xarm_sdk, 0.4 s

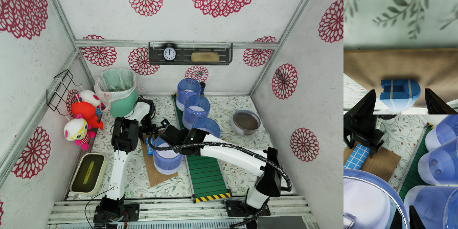R 284 18 213, 67 5 -74, 50 -76 40, 9. L 376 176 26, -37 -7 -92, 19 -98 0, 69. Camera -113 80 888, 62 -4 -78, -4 -100 2
right.set_servo_cartesian([283.6, 17.7, 213.1, 151.5, -32.2, 49.5])
right.set_gripper_position(80)
left.set_servo_cartesian([376.4, 176.0, 25.8, 179.8, 22.4, 10.8])
left.set_gripper_position(638)

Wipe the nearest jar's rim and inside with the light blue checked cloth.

right.set_servo_cartesian([234.9, -59.0, 251.7, 154.1, -33.1, 44.7])
right.set_gripper_position(0)
left.set_servo_cartesian([380.2, 177.8, 33.7, 180.1, 20.9, 11.0])
left.set_gripper_position(645)
